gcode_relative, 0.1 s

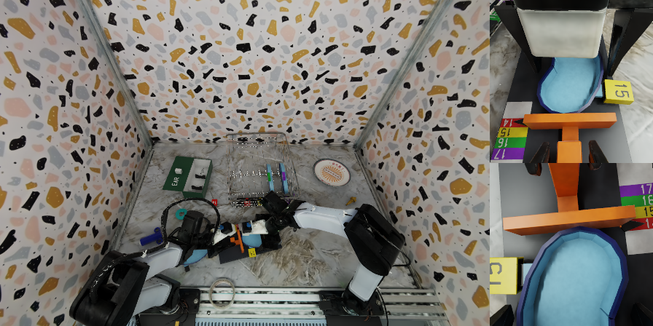R 210 4 34, -9 49 -87, 99 17 -1, 90. L 189 108 58, 21 -83 -52, -97 -26 1, 29. Camera -110 67 870, 64 -1 -77, 1 -100 2

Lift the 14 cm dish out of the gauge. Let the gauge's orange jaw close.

T1 G91 G1 X-0.2 Y-0.5 Z-0.4 A0.0 B0.2 C-0.1 S54.7
T2 G91 G1 X0.0 Y0.0 Z0.0 A0.0 B0.0 C0.0 S6.0
